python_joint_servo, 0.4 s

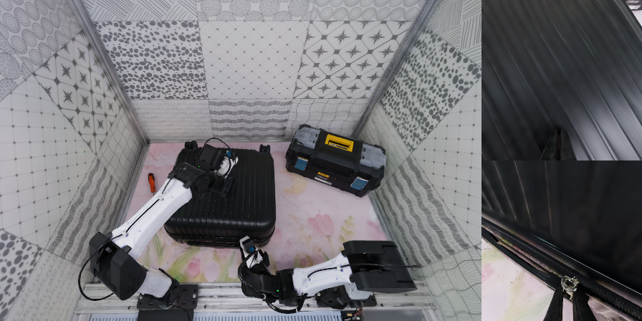R joints 90 94 35 20 55 34, 134 44 97, 81 44 -39, 48 -88 0, 9. L joints -32 84 81 -53 5 0, 314 98 232, 41 -38 -83, -56 -82 10, 0. Camera -104 58 895, 62 -1 -78, -1 -100 0
right.servo_j([1.578, 1.645, 0.609, 0.349, 0.962, 0.587])
right.gripper.move(0.009)
left.servo_j([-0.565, 1.458, 1.413, -0.923, 0.079, 0.001])
left.gripper.move(0.000)

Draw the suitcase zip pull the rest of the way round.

right.servo_j([1.597, 1.603, 0.575, 0.321, 1.034, 0.615])
right.gripper.move(0.002)
left.servo_j([-0.561, 1.476, 1.388, -0.998, 0.050, 0.001])
